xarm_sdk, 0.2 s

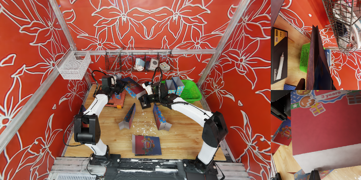R 352 88 236, 32 80 -50, 60 -58 -55, 0. L 461 198 267, 71 -61 -34, 11 -39 91, 27. Camera -151 72 881, 67 6 -74, 7 -100 -2
right.set_servo_cartesian([352.2, 88.2, 235.7, -132.8, -41.9, 10.0])
right.set_gripper_position(0)
left.set_servo_cartesian([461.2, 197.9, 266.8, 110.7, -12.3, 44.6])
left.set_gripper_position(248)

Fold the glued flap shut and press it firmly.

right.set_servo_cartesian([357.7, 94.0, 244.8, -124.6, -48.7, 0.7])
left.set_servo_cartesian([461.2, 197.9, 266.9, 110.7, -12.4, 44.6])
left.set_gripper_position(214)
